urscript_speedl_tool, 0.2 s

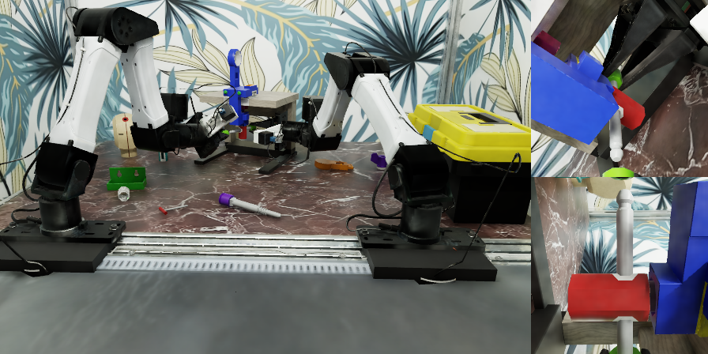R -31 260 1189, -93 -1 37, 1 -100 0, 17. L -114 260 1108, 58 16 80, 47 73 -49, 16. Camera 354, 0 32 95, 100 0 0

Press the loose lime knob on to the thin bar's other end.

speedl(in_tool([0.000, 0.000, 0.000, 0.00, 0.00, 0.00]), a=5) # right
rq_move(255) # right
speedl(in_tool([0.001, 0.000, 0.003, 0.00, 0.00, 0.00]), a=5) # left
rq_move(255) # left
